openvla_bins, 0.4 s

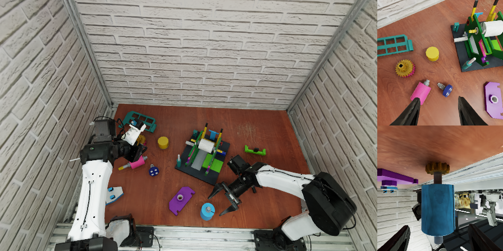R 113 326 776, -75 66 10, 53 68 -51, 74. L -196 82 758, 35 0 94, 84 45 -32, 49. Camera 905, 4 -61 -79

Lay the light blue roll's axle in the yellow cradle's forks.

110 143 130 128 128 129 206 128 128 128 128 128 128 136
